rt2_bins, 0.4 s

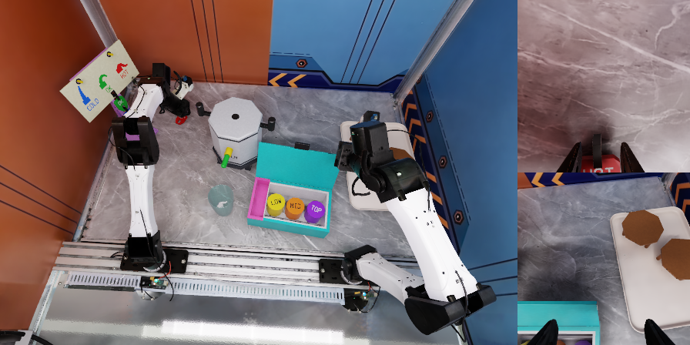R 270 -255 277, 70 -8 -71, -12 -99 0, 67. L 581 316 28, 37 -20 -90, -44 -90 2, 33. Camera -141 -9 913, 46 1 -89, 6 -100 2

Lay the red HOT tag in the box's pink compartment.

0 128 128 128 128 128 128 66 127 129 119 128 130 129 166
